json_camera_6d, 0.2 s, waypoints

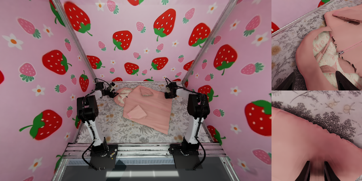R 354 73 944, -4 29 95, 100 -6 6, 25. L -221 16 904, 60 -5 80, 69 55 -48, 73. Camera 799, 0 -64 -77
{"right": {"position": [0.354, 0.073, 0.944], "rotation": [-0.077, -0.954, 0.290, 0.996, -0.060, 0.065], "gripper": 0.025}, "left": {"position": [-0.221, 0.016, 0.904], "rotation": [0.412, -0.836, -0.362, 0.686, 0.546, -0.480], "gripper": 0.073}}

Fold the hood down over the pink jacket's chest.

{"right": {"position": [0.342, 0.070, 0.958], "rotation": [-0.080, -0.943, 0.323, 0.996, -0.064, 0.061], "gripper": 0.028}, "left": {"position": [-0.220, 0.016, 0.904], "rotation": [0.412, -0.836, -0.362, 0.686, 0.546, -0.480], "gripper": 0.074}}
